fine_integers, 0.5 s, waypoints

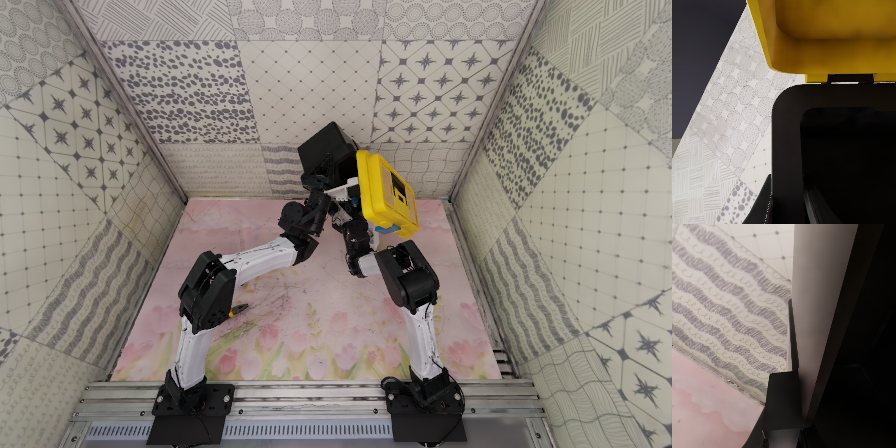R 551 -106 177, 98 15 9, 8 -82 57, 17. L 476 -62 420, 79 -29 55, 37 -49 -79, 19. Camera -120 -70 884, 63 -1 -77, -1 -100 0
55133,-10616,17718,17840,7207,20411,1656,47596,-6241,42034,-8606,8655,-20361,1913

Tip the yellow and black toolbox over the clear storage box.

55990,-9105,17019,18467,9814,17025,0,51704,-138,41340,-11455,7748,-21209,0
